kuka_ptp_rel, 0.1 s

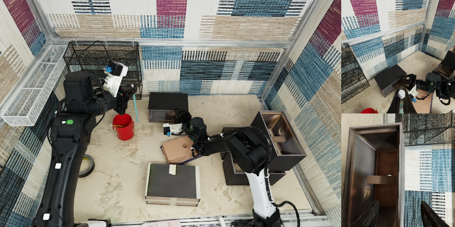R joints 31 126 67 53 4 -87, 515 -6 114, 88 46 -11, 13 0 99, 60. L joints -6 76 97 -38 38 11, 356 167 444, 69 -68 -24, -70 -71 0, 4. Camera -118 92 888, 64 -7 -77, -7 -100 3

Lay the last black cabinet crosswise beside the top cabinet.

R: PTP_REL {A1 0.00, A2 1.97, A3 2.76, A4 0.00, A5 0.03, A6 -0.46}
R: GRIP(60.2)
L: GRIP(0.0)
